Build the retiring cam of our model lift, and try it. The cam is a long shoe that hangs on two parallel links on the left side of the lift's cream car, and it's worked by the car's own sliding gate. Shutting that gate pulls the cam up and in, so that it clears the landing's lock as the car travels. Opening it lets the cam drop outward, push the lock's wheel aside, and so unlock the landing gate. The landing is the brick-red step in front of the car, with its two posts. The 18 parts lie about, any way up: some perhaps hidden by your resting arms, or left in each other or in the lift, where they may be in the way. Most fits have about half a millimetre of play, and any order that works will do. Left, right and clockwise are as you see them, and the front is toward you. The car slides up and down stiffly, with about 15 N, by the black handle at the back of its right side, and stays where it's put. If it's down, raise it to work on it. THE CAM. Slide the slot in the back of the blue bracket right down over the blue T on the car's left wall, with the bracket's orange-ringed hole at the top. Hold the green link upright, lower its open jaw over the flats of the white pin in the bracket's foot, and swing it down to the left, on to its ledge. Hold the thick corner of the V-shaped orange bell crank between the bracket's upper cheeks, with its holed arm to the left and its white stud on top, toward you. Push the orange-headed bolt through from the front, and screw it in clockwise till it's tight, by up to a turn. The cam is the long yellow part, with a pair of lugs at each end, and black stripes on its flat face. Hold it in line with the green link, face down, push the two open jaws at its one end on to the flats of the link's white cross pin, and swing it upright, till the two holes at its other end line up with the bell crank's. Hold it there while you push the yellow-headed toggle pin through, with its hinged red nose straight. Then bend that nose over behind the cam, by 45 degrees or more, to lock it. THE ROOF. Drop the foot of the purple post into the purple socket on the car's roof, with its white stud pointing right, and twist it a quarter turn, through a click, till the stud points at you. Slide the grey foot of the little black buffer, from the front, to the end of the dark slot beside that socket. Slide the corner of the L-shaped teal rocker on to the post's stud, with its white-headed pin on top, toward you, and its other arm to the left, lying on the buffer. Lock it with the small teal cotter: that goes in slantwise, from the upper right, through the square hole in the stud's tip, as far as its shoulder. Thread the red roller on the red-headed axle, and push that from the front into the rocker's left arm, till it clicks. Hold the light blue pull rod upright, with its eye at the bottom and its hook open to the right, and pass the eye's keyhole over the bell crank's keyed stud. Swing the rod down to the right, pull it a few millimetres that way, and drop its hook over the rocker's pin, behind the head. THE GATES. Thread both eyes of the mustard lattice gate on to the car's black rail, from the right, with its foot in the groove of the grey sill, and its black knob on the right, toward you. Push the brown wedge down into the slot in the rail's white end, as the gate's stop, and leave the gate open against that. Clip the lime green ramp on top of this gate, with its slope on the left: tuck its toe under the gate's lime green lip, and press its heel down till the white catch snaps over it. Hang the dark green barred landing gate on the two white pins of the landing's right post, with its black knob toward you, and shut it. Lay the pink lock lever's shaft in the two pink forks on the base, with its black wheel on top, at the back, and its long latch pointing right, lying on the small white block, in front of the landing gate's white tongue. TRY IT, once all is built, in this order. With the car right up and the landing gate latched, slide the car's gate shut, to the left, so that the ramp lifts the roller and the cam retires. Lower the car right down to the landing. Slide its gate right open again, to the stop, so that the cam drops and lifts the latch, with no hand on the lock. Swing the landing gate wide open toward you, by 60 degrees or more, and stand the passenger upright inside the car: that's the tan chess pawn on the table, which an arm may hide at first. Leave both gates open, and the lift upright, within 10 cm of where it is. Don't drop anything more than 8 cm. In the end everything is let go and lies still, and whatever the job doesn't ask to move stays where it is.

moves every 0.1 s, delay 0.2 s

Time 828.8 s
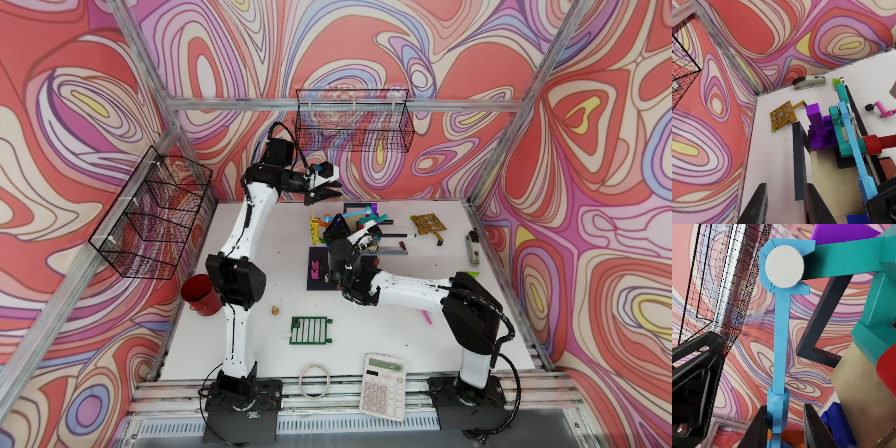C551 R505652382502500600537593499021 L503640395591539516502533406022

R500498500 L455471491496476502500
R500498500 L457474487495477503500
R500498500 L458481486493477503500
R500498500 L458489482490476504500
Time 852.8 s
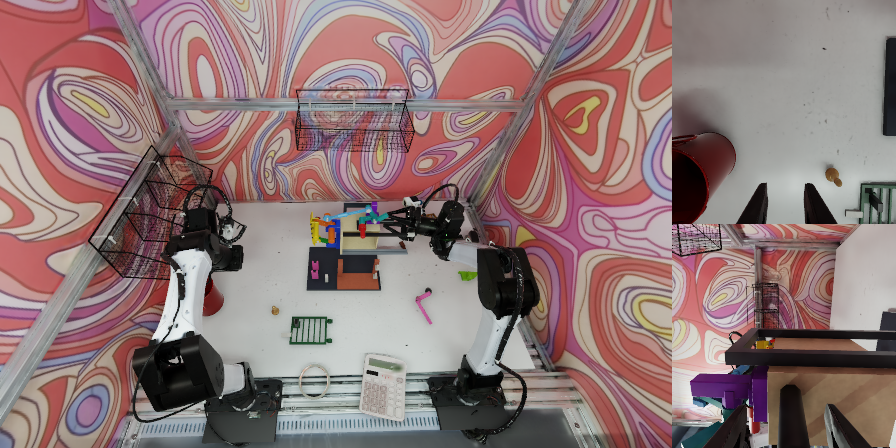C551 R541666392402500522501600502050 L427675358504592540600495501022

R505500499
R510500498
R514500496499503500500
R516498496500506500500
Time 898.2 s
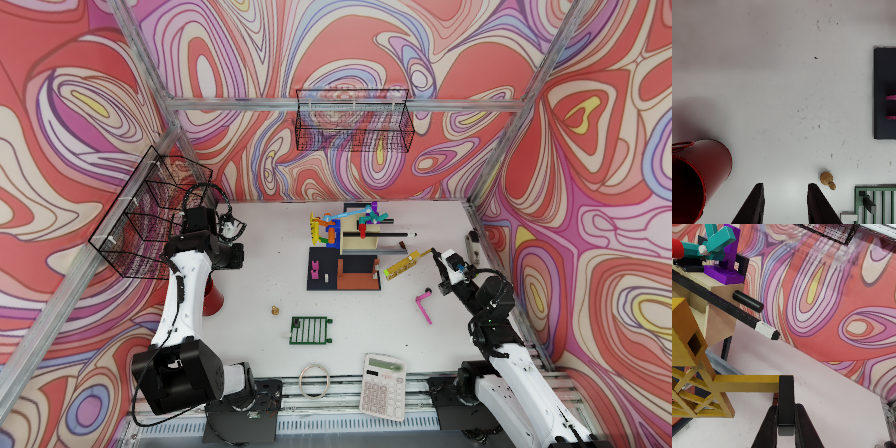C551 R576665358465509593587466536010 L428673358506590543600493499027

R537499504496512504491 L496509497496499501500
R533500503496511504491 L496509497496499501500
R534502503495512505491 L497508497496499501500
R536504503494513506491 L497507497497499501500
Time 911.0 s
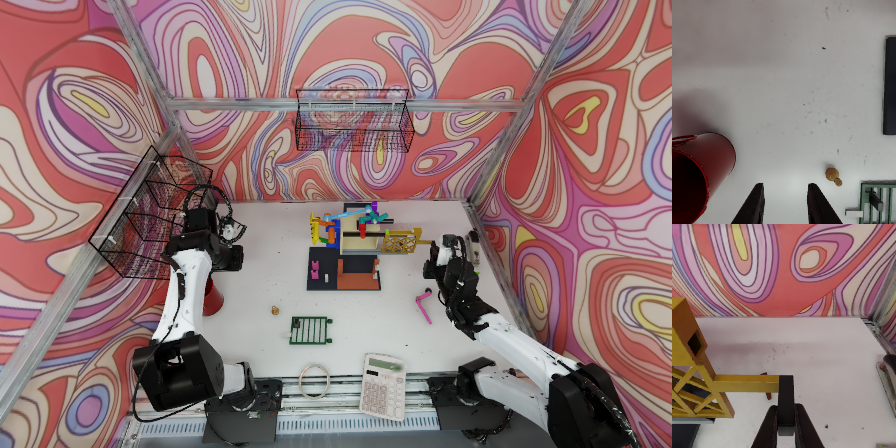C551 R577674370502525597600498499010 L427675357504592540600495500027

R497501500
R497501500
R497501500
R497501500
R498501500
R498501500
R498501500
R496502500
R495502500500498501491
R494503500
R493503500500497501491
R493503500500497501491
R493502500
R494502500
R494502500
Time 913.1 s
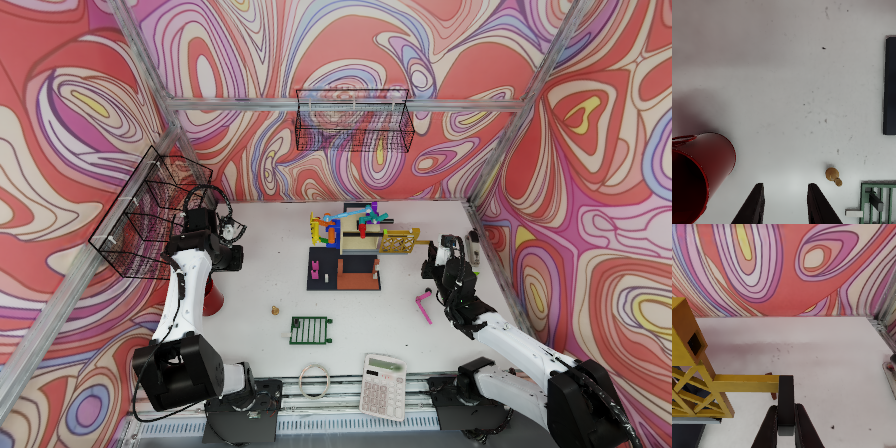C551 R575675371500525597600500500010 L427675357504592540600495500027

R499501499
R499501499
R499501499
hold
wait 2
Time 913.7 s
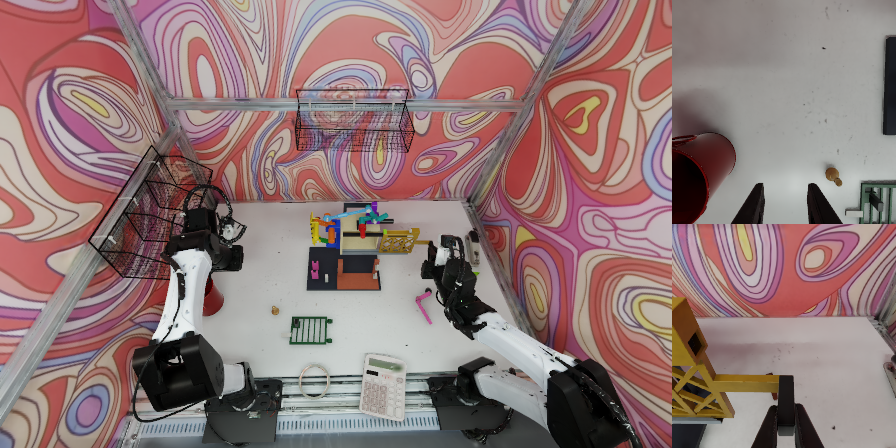C551 R575675371500525597600500500010 L427675357504592540600495500027

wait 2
R499501499499499500514
R499501499499499500507
R500501499499500500505
R513500501500507498500
R519498502501510498500
R519498502501510498500
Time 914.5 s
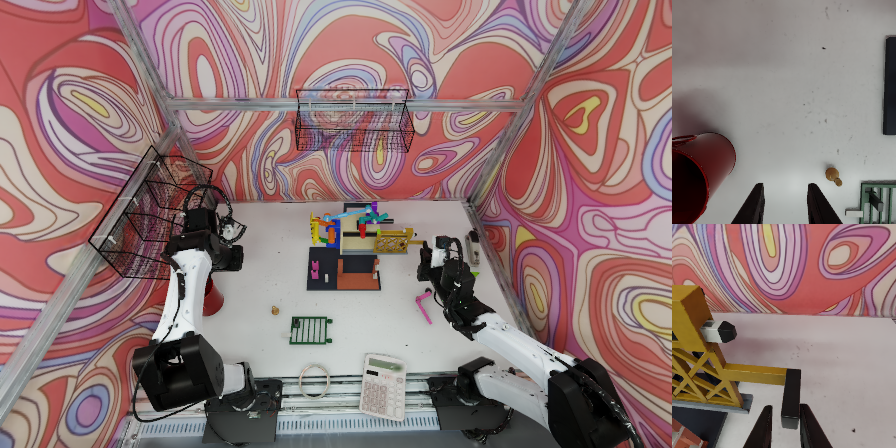C551 R570676370490526596599502510017 L427675357504592540600495500027

R517498502501509498500
R514498502501508498500
R512498501501506499500
R508498501501504499500
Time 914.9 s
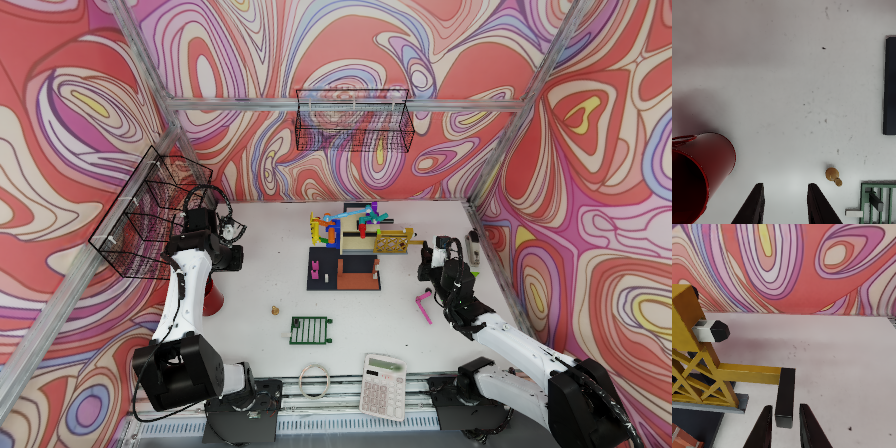C551 R571676370493526596600501507017 L427675357504592540600495500027

R505498501
R502499500
hold
hold
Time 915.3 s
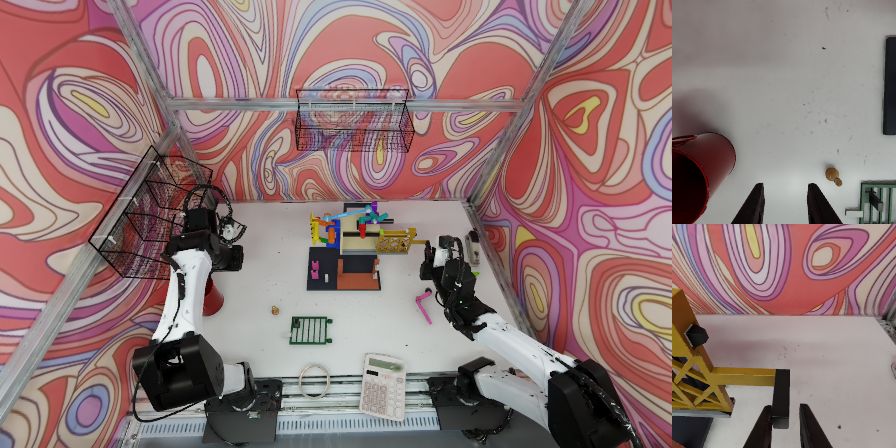C551 R574676370497526597600500503017 L427675357504592540600495500027

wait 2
R492500500
R485500500
R481500501
R478501501
R484499503
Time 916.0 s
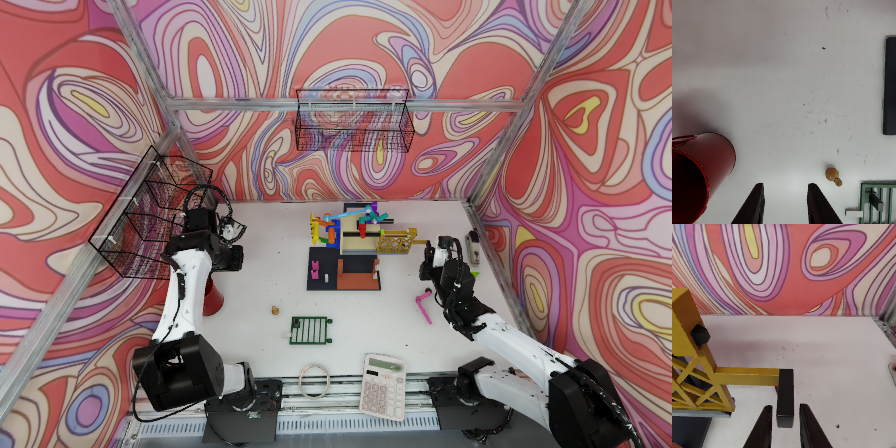C551 R572676370497526597600498503017 L427675357504592540600495500027

R485496503
R486494504501501503500
R483493504501500504500
R484492505501499504500
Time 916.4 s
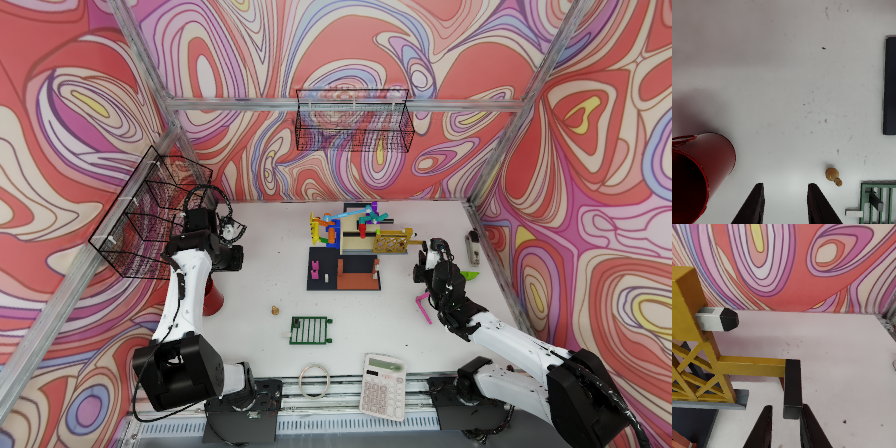C551 R569677369500527596600496501017 L427675357504592540600495500027

R486492505501499504500
R486493505501500504500
R484493504501499504500
R485493504501499503500
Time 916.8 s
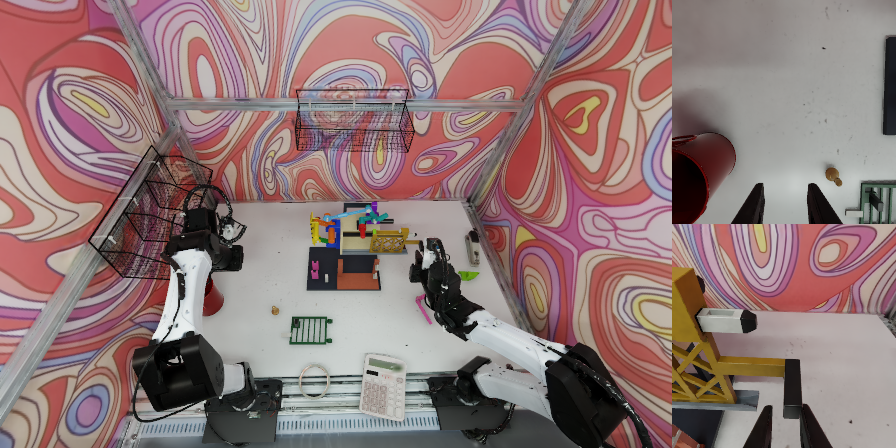C551 R566677369499527596600497502017 L427675357504592540600495500027

R489493504501499503500
R492493504501500503500
R492493504501499504500
R492493504501499503500
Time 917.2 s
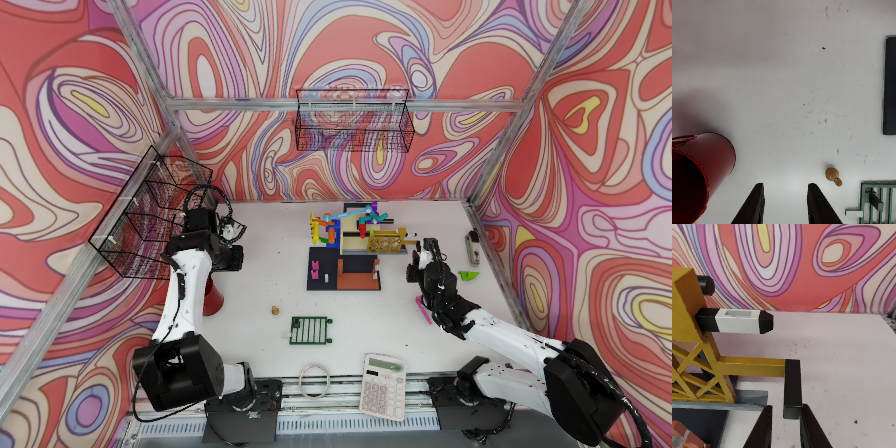C551 R564677369499527596600497502017 L427675357504592540600495500027

R492493504501499503500
R493495504501499503500
R496498502
R498500501
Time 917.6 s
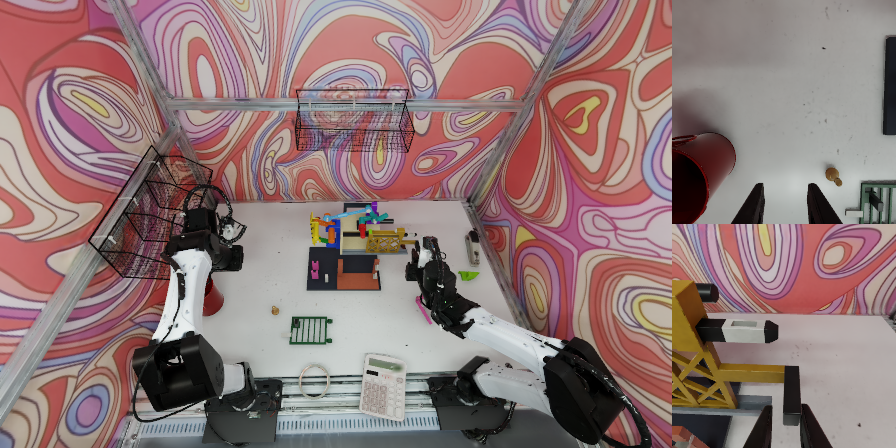C551 R563676370498526597600499502017 L427675357504592540600495500027

R498499500
R498499500
hold
hold
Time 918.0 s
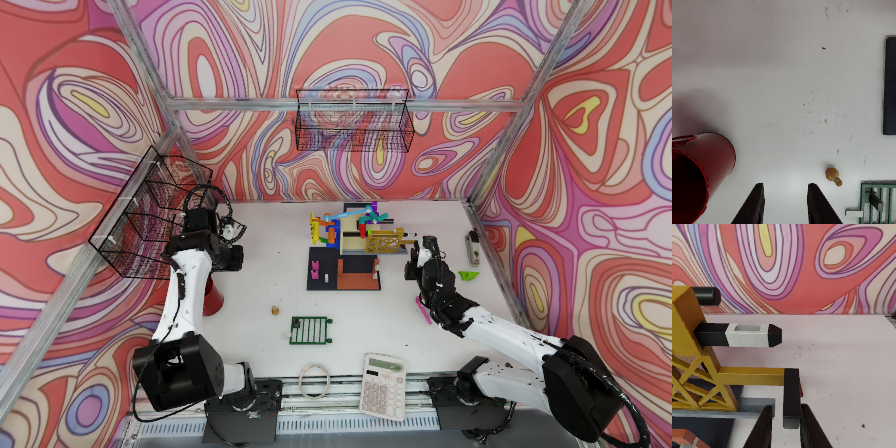C551 R563676370498526597600500502017 L427675357504592540600495500027

hold
R500497492500500500509
R500496486500500500509
R501495482500500500505
R505498485
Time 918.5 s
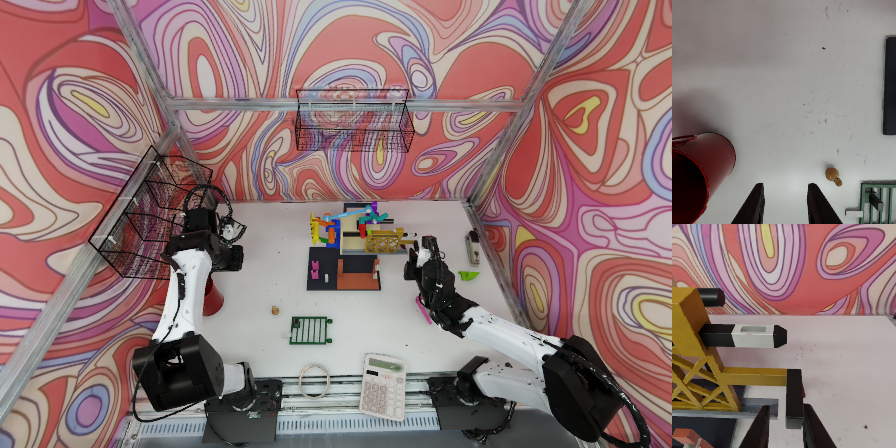C551 R561675369496525597600500504025 L427675357504592540600495500027

R508505486498502498500
R509511487496503497500
R508512486496503496500
R509511485496503497500
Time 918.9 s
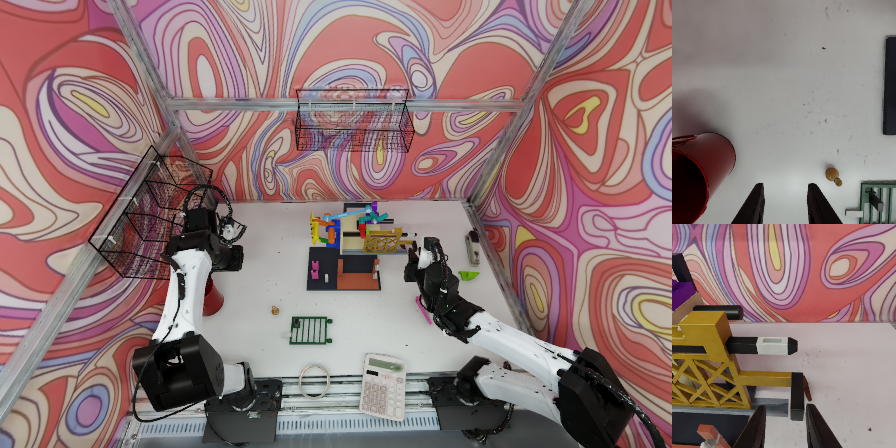C551 R560671366495522597600502505025 L427675357504592540600495500027

R509512485496503497500
R510512486496503497500
R509513488496503496500
R509514491496503496500
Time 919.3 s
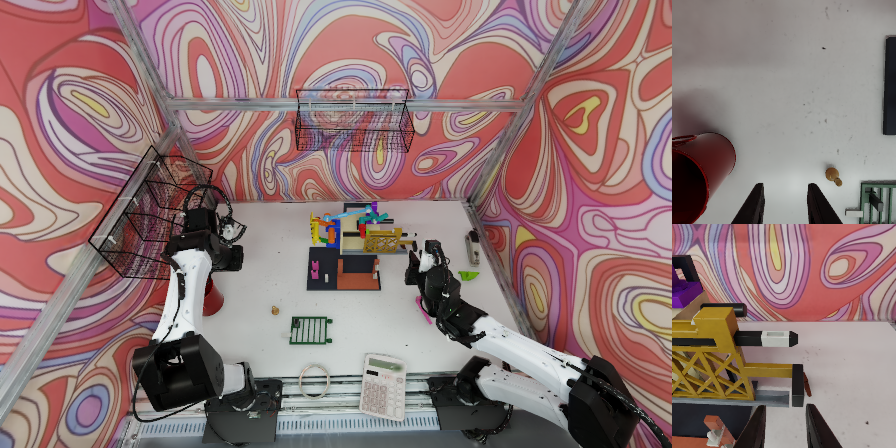C551 R560669363495522597600503505025 L427675357504592540600495500027

R509515493496502496500
R509515495496502497500
R509514495496502497500
R508513495497502497500
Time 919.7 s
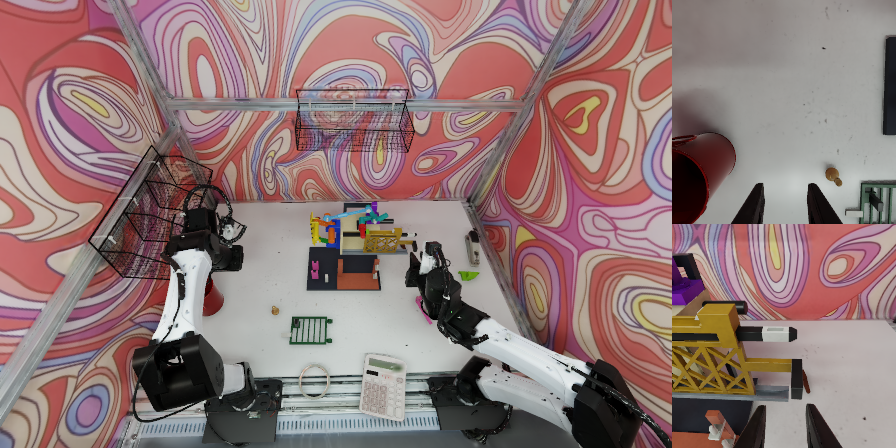C551 R560670362495523597600502504025 L427675357504592540600495500027

R507510496497502497500
R505506498498502498500
R504502500
R502500500
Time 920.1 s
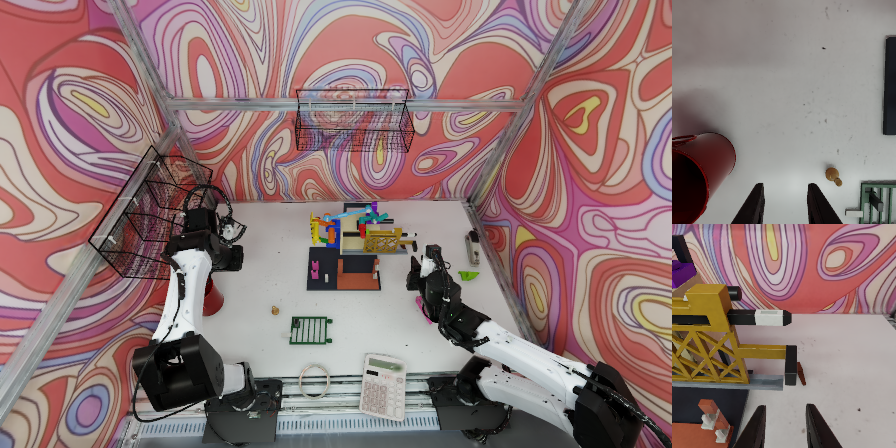C551 R562673361497526597600500503025 L427675357504592540600495500027

hold
hold
hold
hold
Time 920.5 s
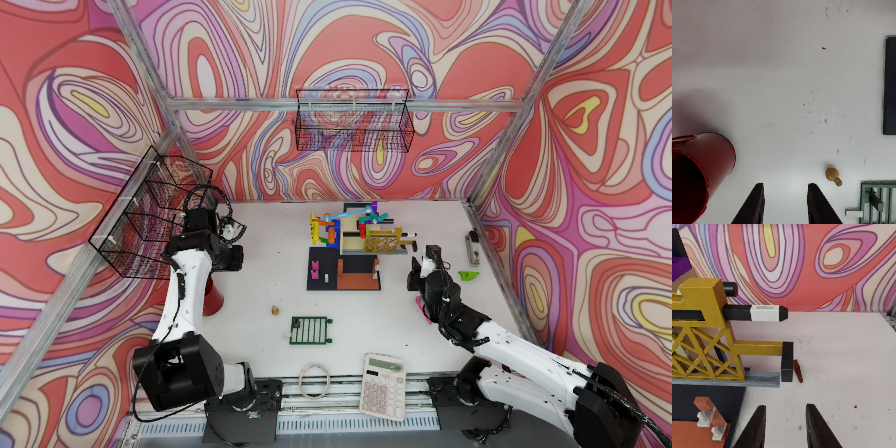C551 R562673361498526597600499503025 L427675357504592540600495500027

R506491503499500497511
R513482505498500494511
R518469509495500490506
R517458513494498487500
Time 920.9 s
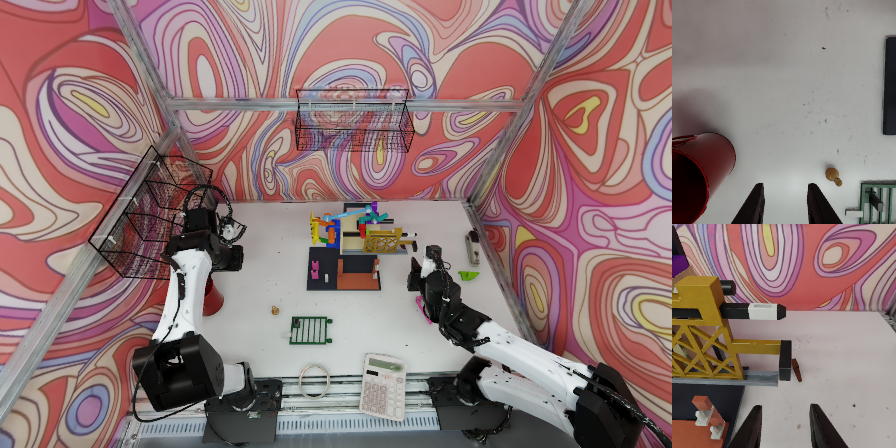C551 R565673361500528596600497501036 L427675357504592540600495500027

R514459518490495484500
R513467520486494480500
R511479525482493478500
R509487528479492477500
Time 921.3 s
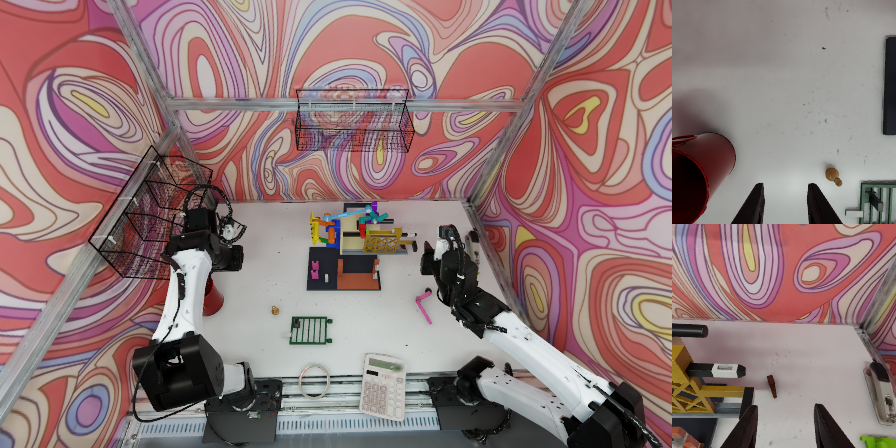C551 R573656367506530595599488497036 L427675357504592540600495500027

R511495531478492478500
R513498533477492478500
R508504522482492484500
R509509522482493485500
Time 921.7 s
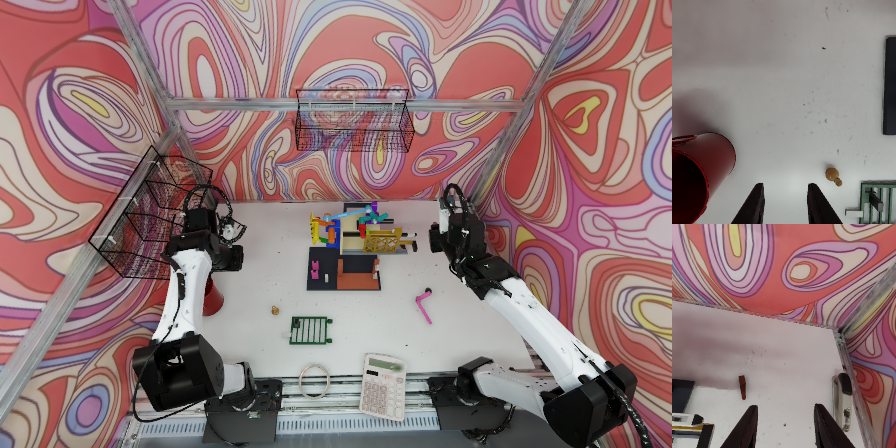C551 R578649378512545589595469502036 L427675357504592540600495500027

R511513524480493485500
R508510523484494488500
R511516525484495489500
R512522524482495489500
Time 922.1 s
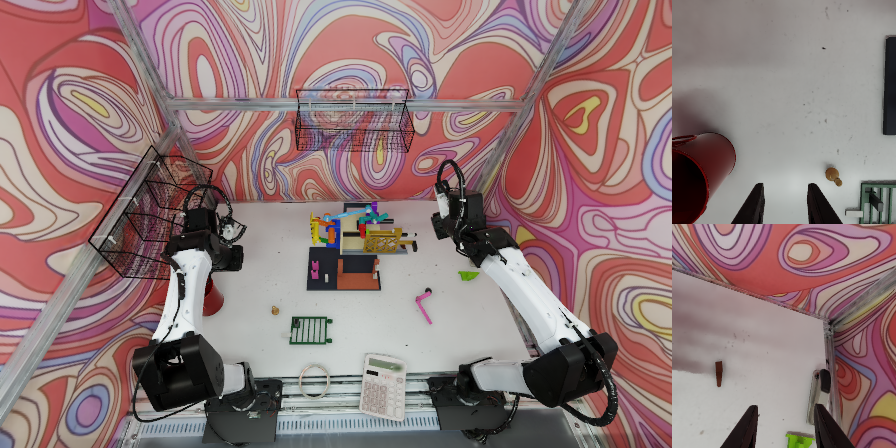C551 R583650387518557581590458510036 L427675357504592540600495500027

R509518524484495491500
R510525524483496491500
R509531522481496492500
R508529522483496493500
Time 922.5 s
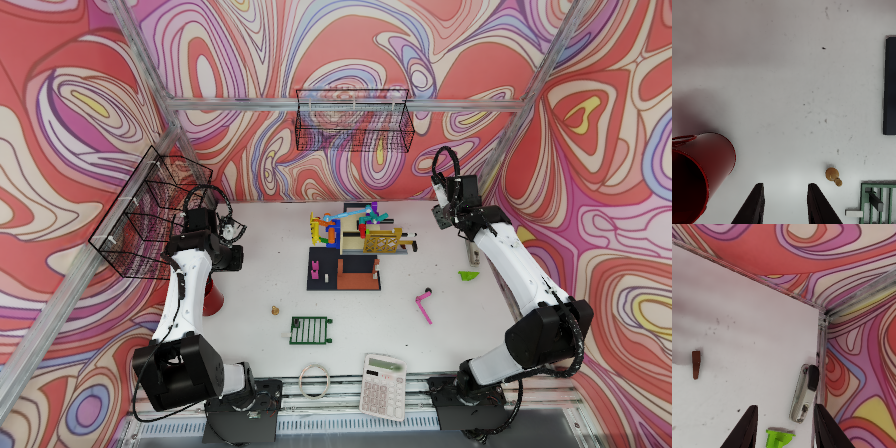C551 R587656394522566571586452518036 L427675357504592540600495500027

R506536521482496495500
R503541518481496496500
R501541519481496497500
R496545518481497500500
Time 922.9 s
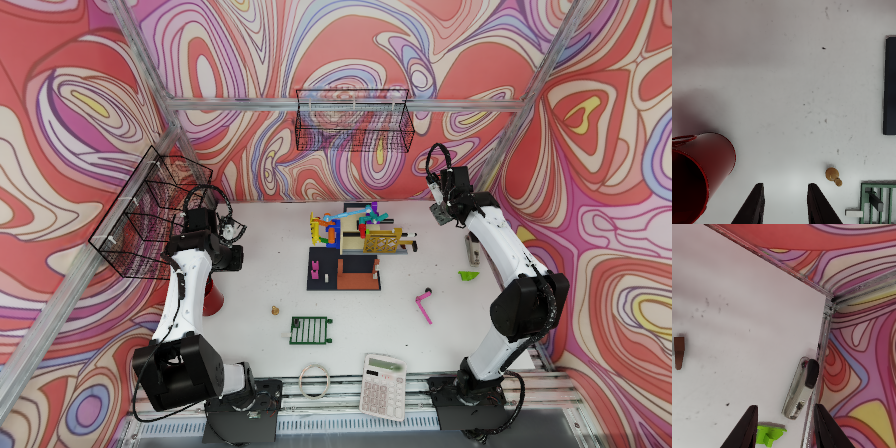C551 R590665401526575560583451526036 L427675357504592540600495500027

R492548514480497502500
R489549512480497504500
R484550508480498507500
R479551505480499509500
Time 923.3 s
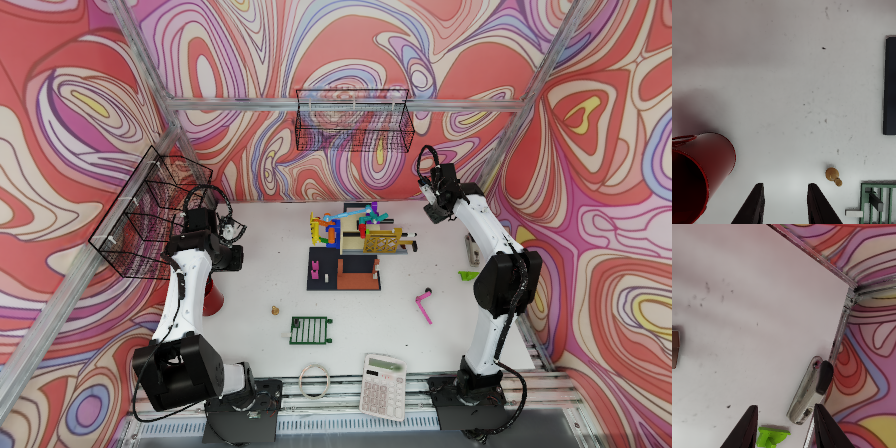C551 R590675407527583549582454533036 L427675357504592540600495500027

R477550501481500510500
R474550497481502512500
R471550493480503513500
R470545491482503513500
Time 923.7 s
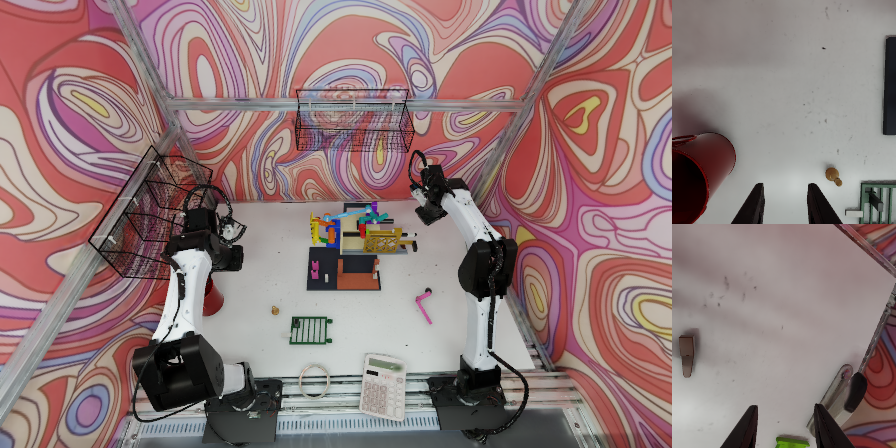C551 R586688411521591536585465539036 L427675357504592540600495500027

R467543488482503513500
R468539484482502512500
R470534485484502511500
R474531485485502510500
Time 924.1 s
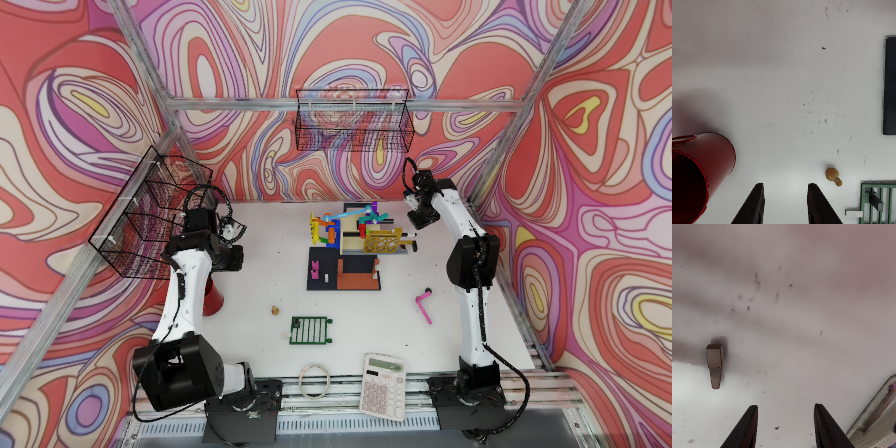C551 R579700411512597521590480539036 L427675357504592540600495500027

R480525485487502508500
R483523487489501507500
R484521486489501506500
R484521488490501505500
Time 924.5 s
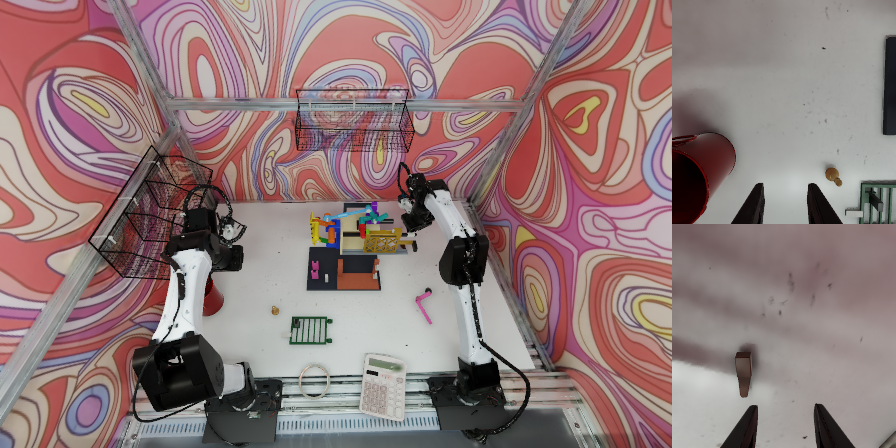C551 R575705410506599514592489537036 L427675357504592540600495500027

R484522488490500505500
R484522487490500505500
R484521488490500505500
R485520489491500505500
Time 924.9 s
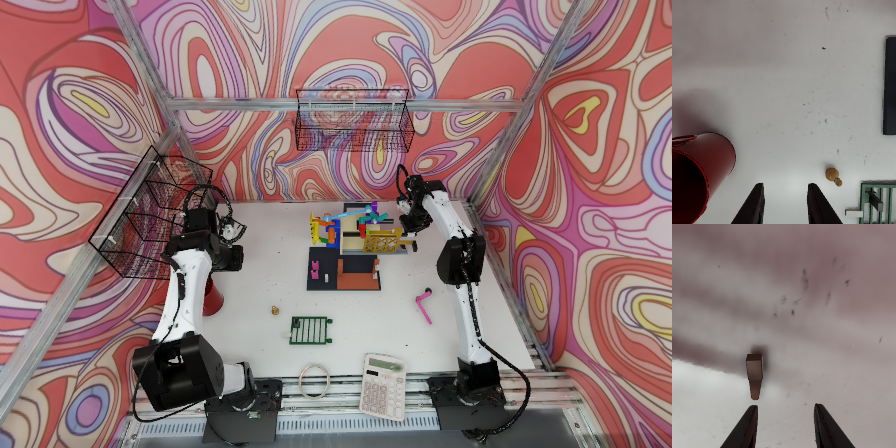C551 R572707409504599510593493536036 L427675357504592540600495500027

R487518490491500504500
R489516489492499503500
R490515490493499503500
R491515489493499503500
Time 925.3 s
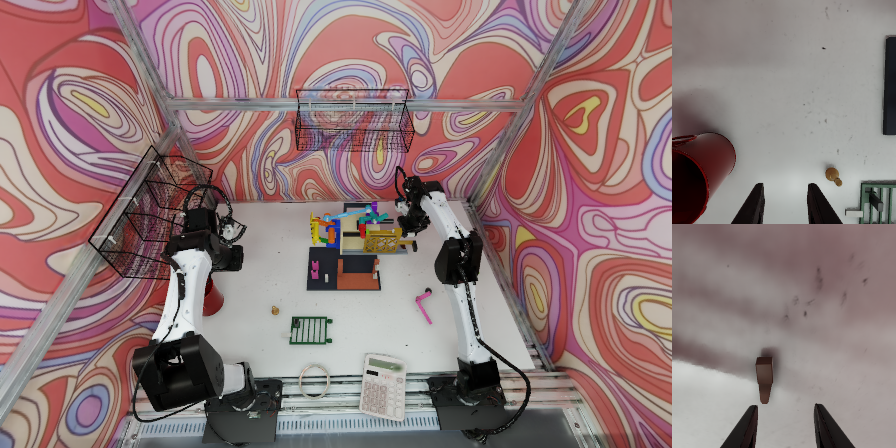C551 R571708409502600509594495535036 L427675357504592540600495500027

R491515489493499502500
R492513489493499502500
R493512491494499502500
R496511493495499501500
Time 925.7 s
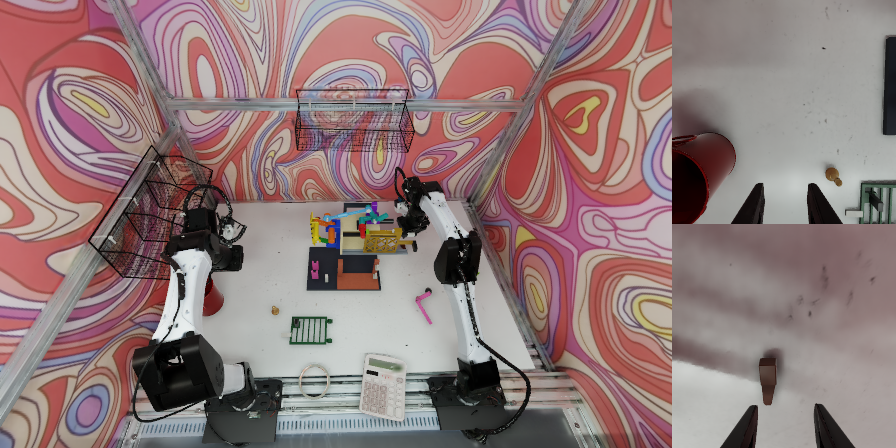C551 R570709408501600507594497535036 L427675357504592540600495500027

R498507496497499501500
R500502499
hold
R501498501
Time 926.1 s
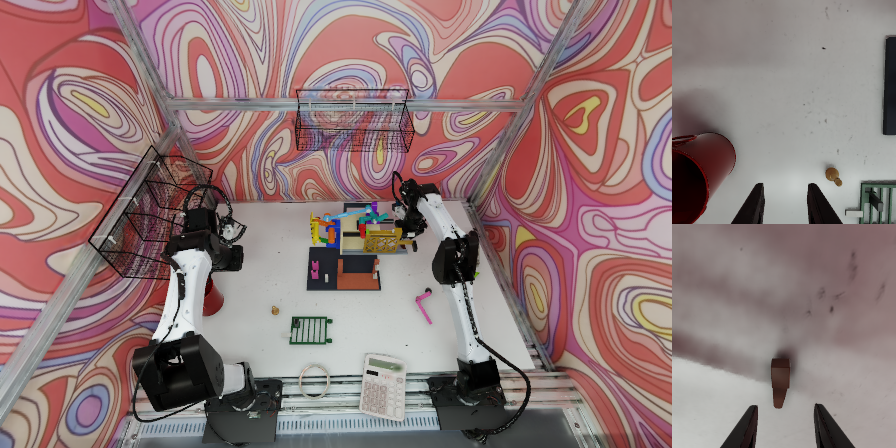C551 R568713406499600502593500536036 L427675357504592540600495500027

R501498502
R501498502
R501499502
hold
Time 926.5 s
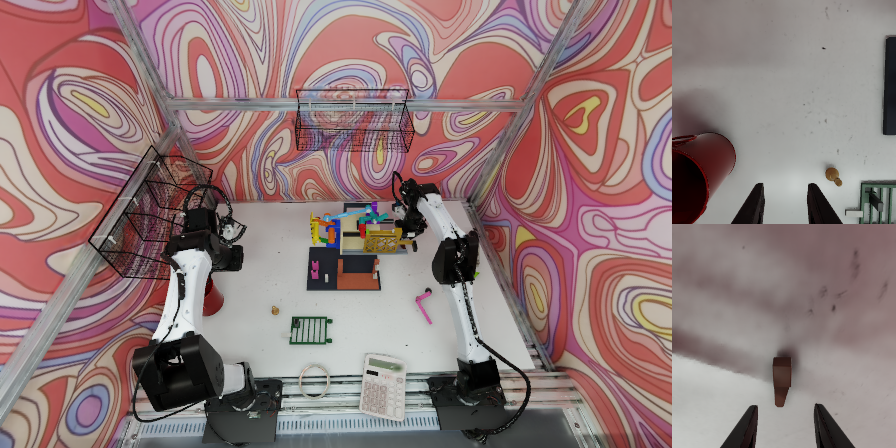C551 R568712406499600502593500536036 L427675357504592540600495500027

hold
R501508500
R501515499
R501516498
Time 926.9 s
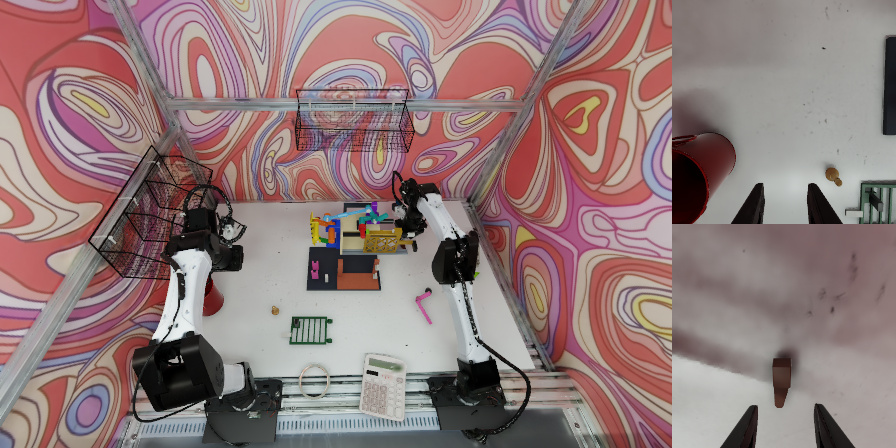C551 R568712406499600502593500536036 L427675357504592540600495500027

R500507502503500500500
R498497507507500501500
R498494507507500501500
R498491506507500501500
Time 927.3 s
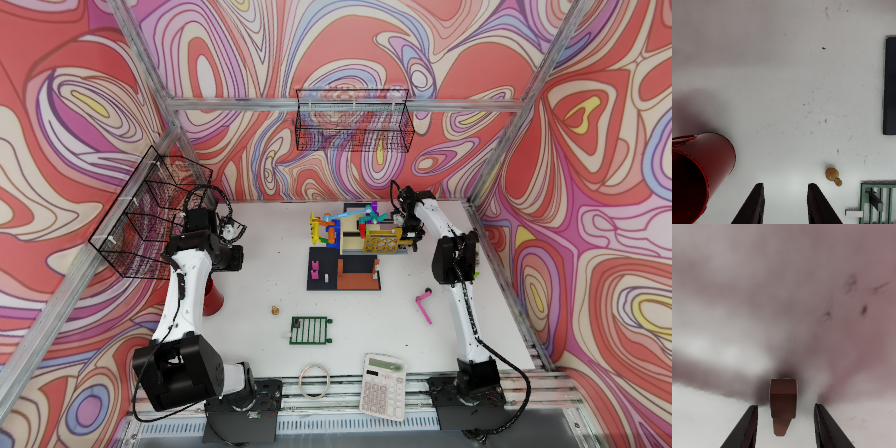C551 R569722404500600497593501536036 L427675357504592540600495500027

R498494506506500501500
R498497505505500501500
R498499505504500501500
R498500505504500501500
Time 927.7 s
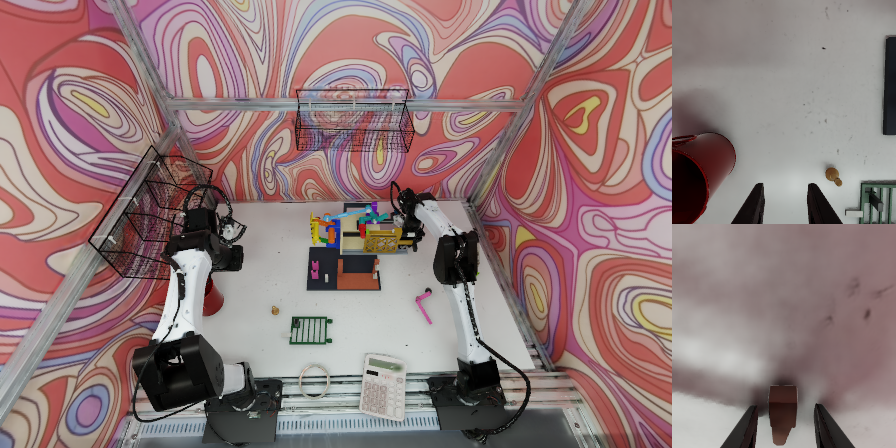C551 R569722404500600499593501536036 L427675357504592540600495500027

R498500505504500501500
R498500505504500501500
R498500505504500501500
R498500505504500501500
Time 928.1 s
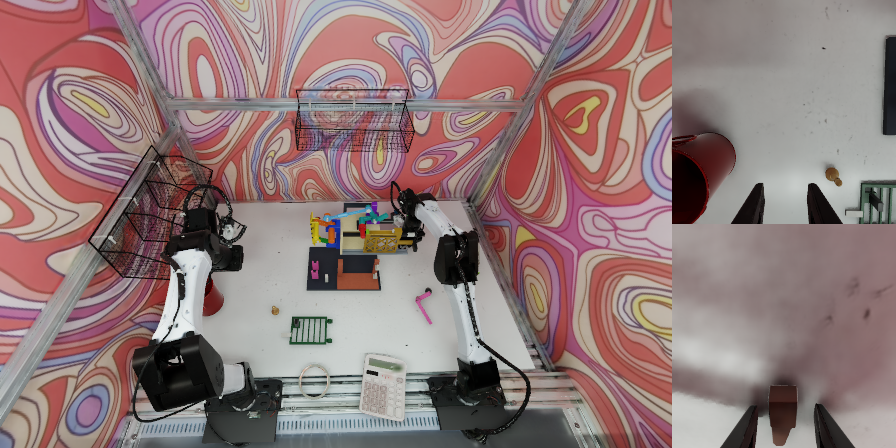C551 R569722404499600499593501536036 L427675357504592540600495500027

R498500505503500501500
R498500505
R499500505
R498499505
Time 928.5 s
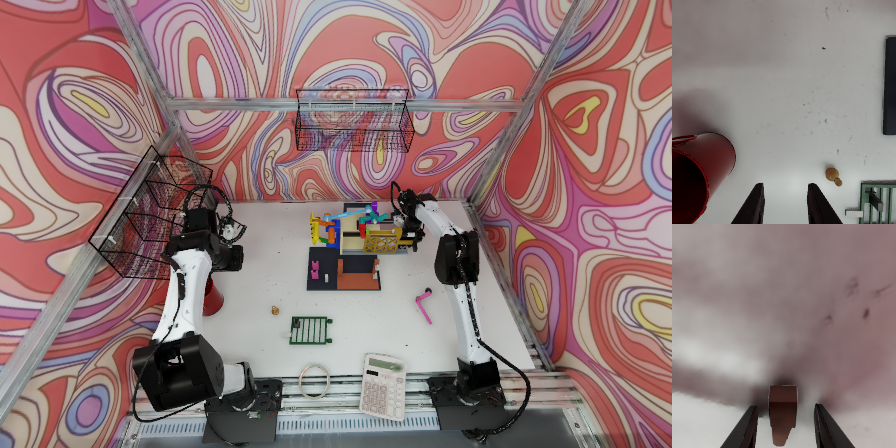C551 R569722404499600500593501536036 L427675357504592540600495500027

R499500503
hold
R500500497
R500500497
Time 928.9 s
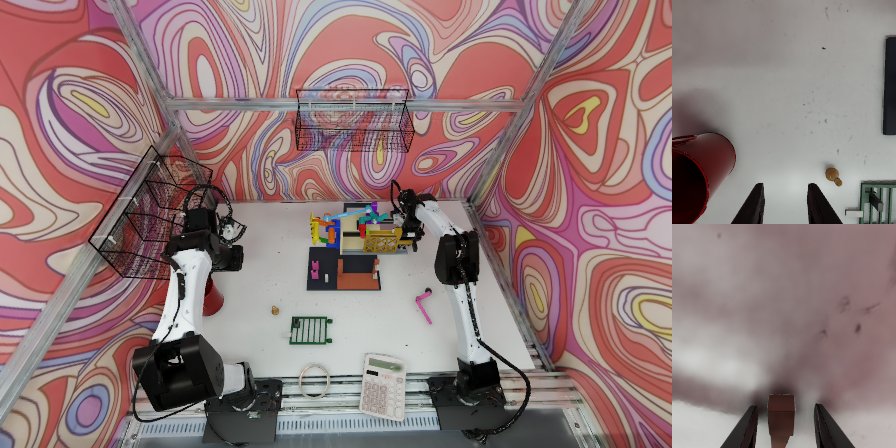C551 R568722405498600503593500536036 L427675357504592540600495500027

R500500497
R500500497
R500500497
R500500497
R501500497
R501500497
R500500497499500499464
R500500498499500499464
R500500498499500500486
R500500498500500500487
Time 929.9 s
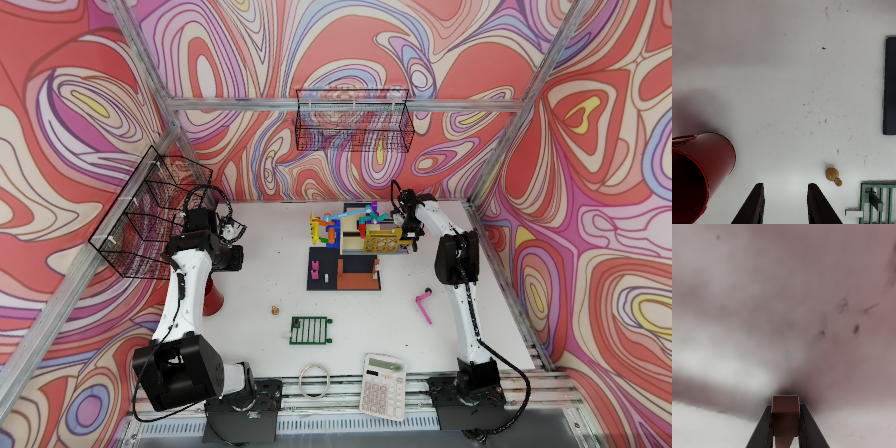C551 R568722406499600503593500536014 L427675357504592540600495500027

R500500498500500500487
R500500498499500500487
hold
hold
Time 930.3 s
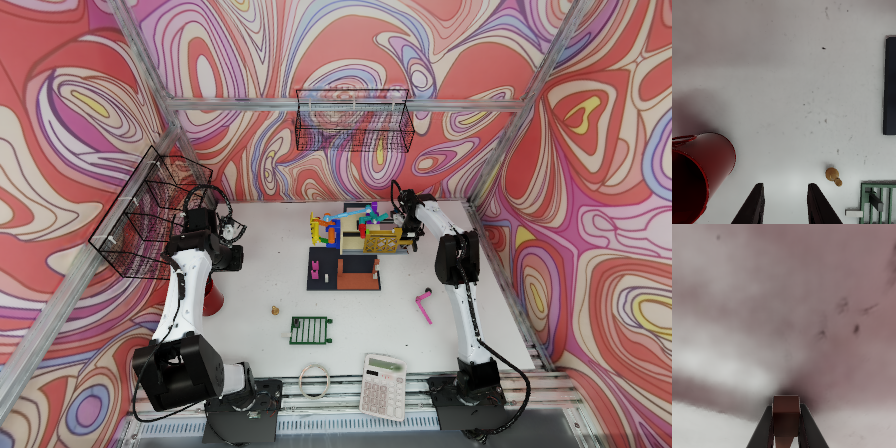C551 R568722406499600503593500536014 L427675357504592540600495500027

hold
hold
R500488499
R500476501
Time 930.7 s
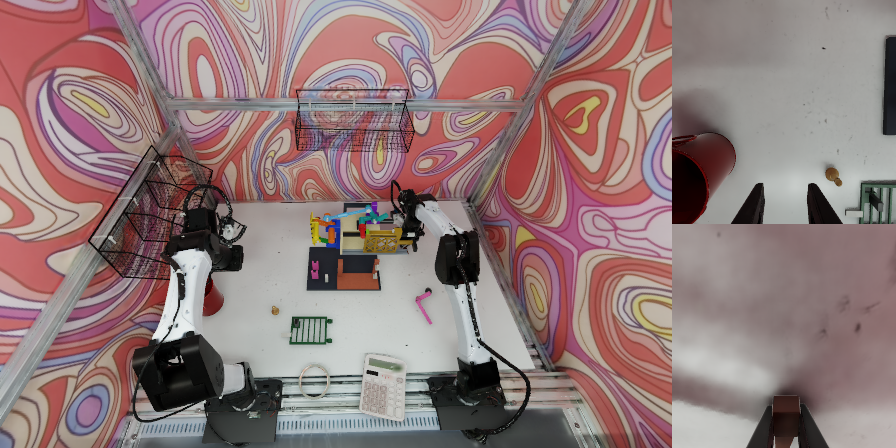C551 R568722405498600503593500536014 L427675357504592540600495500027

R505458509507502500490
R510448515513503499490
R518439516518505499490
R525419522525507498490
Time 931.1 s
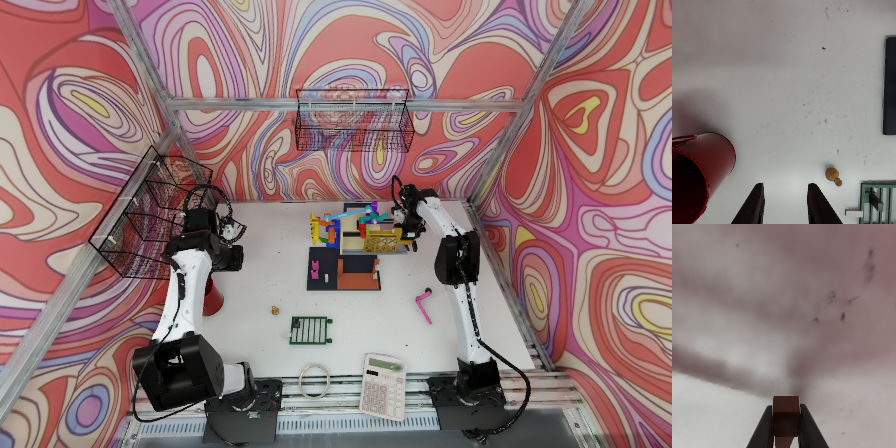C551 R568716406498600503593501536014 L427675357504592540600495500027

R520427521524506499490
R526423522527507498490
R529427519527509497490
R535424512528510496490
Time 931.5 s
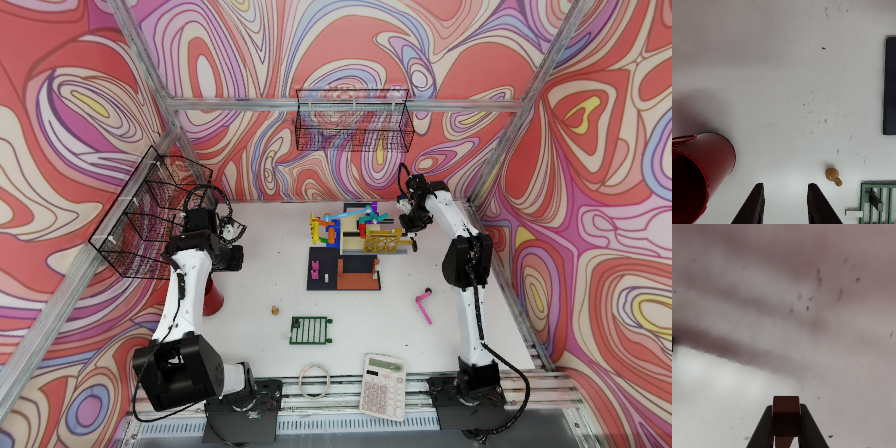C551 R571699408498598519594495533014 L427675357504592540600495500027

R538415510531512496490
R531429510527510497490
R531433500528511495490
R533440488528512494490
